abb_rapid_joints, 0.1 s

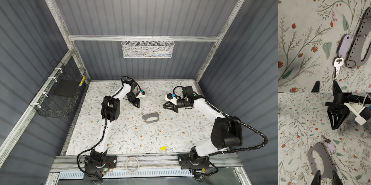R joints 5 90 62 -39 -56 -61, 317 -135 173, 15 85 -51, 98 -18 -1, 15. L joints -22 141 125 -78 29 32, 397 58 49, -25 -42 -87, -74 -50 45, 20. Camera -119 67 876, 63 -2 -78, -3 -100 1
T_ROB_R: MoveAbsJ [5.2,89.6,62.4,-38.7,-55.7,-61.3], vmax, fine, tool0;
T_ROB_R: g_MoveTo 15.4;
T_ROB_L: MoveAbsJ [-21.9,141.3,124.8,-78.0,28.9,32.0], vmax, fine, tool0;
T_ROB_L: g_MoveTo 19.6;

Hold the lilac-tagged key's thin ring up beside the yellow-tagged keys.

T_ROB_R: g_MoveTo 15.0;
T_ROB_L: MoveAbsJ [-22.7,144.1,128.1,-83.0,31.1,33.6], vmax, fine, tool0;
T_ROB_L: g_MoveTo 19.3;
